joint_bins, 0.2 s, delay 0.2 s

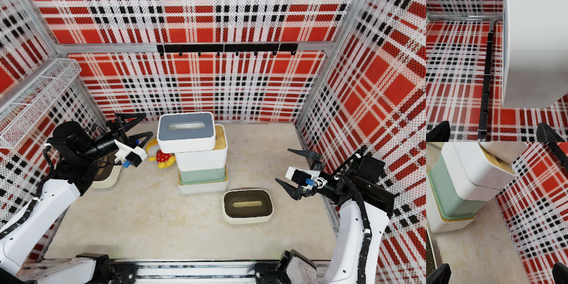R joints -35 60 61 -65 -72 -107, 246 -284 316, 67 69 -27, 64 -36 68, 95. L joints -4 70 56 17 50 89, 355 146 383, 58 -82 2, 3 0 -100, 76. Camera -53 -65 795, 64 0 -77, -1 -100 -1

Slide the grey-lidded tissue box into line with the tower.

128 128 128 128 128 128 255 120 130 128 130 120 128 207
